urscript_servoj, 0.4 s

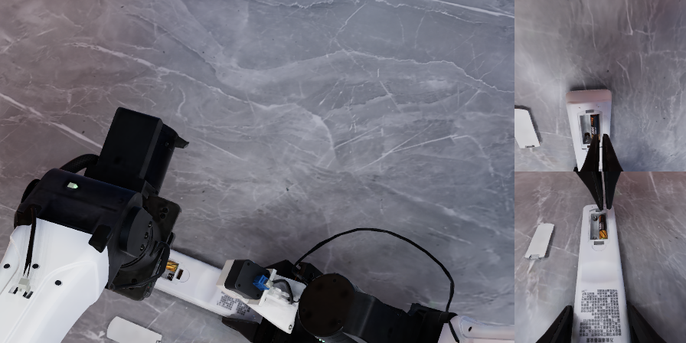R joints 48 101 24 41 -2 2, 247 -18 16, 51 63 -59, 76 -65 -4, 48. L joints -35 117 88 -56 0 -85, 329 68 52, 9 -5 -99, 75 -65 10, 5. Camera 150 -3 768, 30 -10 -95, -32 -95 0
servoj([0.8439, 1.7619, 0.4146, 0.7118, -0.0311, 0.0274]) # right
rq_move(124) # right
servoj([-0.6192, 2.0409, 1.5336, -0.9760, -0.0035, -1.4904]) # left
rq_move(241) # left

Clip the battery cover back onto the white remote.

rq_move(244) # right
servoj([-0.5800, 1.8610, 1.4581, -1.1289, 0.0167, -1.4573]) # left
rq_move(242) # left
